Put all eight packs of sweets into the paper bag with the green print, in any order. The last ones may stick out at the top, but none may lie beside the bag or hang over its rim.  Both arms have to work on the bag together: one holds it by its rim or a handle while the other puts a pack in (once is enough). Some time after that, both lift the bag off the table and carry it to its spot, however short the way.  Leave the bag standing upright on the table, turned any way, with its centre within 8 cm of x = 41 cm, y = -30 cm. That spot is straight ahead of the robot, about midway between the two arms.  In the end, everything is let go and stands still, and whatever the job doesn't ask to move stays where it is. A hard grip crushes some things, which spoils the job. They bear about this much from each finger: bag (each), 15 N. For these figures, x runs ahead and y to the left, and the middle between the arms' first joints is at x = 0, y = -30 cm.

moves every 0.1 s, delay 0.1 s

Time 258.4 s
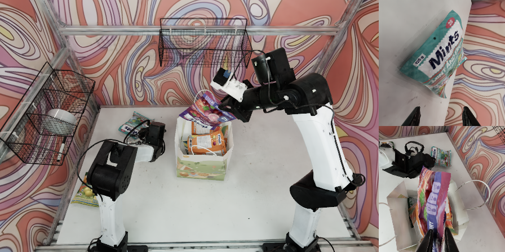C550 R525614359439565545542478588011 L447704402456549575477413544043

hold
hold
R499499494495497505500
R498498488489494509500
R497500483485492512500
R497503480482491512500
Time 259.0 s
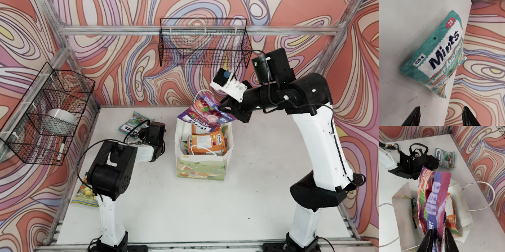C550 R524613358435564541540482590011 L447704402456549575477413544043

R495522485483492505500
R493534490485493499500
R493542494488495494500
R493540500492495493500
R492540502494495492500
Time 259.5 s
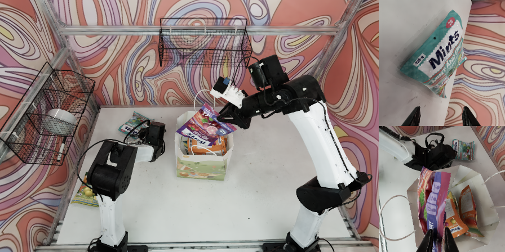C550 R524625355434571525535499594011 L447704402456549575477413544043

R492540501495495491500
R495528500497496494500
R495528501497496493500
R496528501497497493500
R495530501496497492500
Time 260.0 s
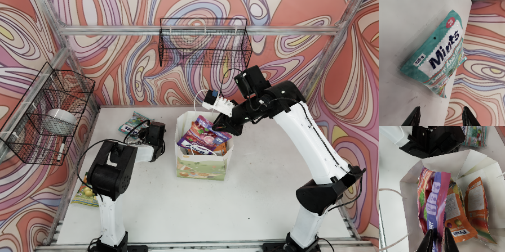C550 R521637356439577519531501595011 L447704402456549575477413544043

R496527500495497493500
R497525501495498493500
R497527501495498493500
R497530501494498493500
R497530500494498493500
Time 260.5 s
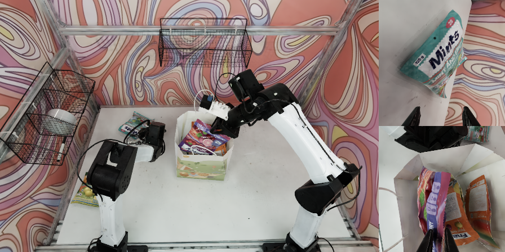C550 R520641356443580519529499596011 L447704402456549575477413544043

R497528501494498493500
R497526501494498494500
R498527502494498493500
R499528502494498493500
R500527502494499493500
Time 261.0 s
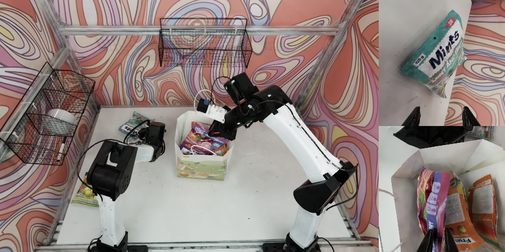C550 R519644356444581517528499596011 L447704402456549575477413544043

R501525501494499493500
R501524501494499493500
R501523501494499494500
R502522501495499494500
R502521500495499494500
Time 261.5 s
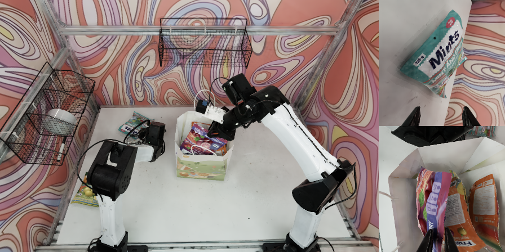C550 R518646356445582516528500596011 L447704402456549575477413544043

R502519500495499494500
R502516498496499495500
R502510497497499497500
R502503496
R501499496
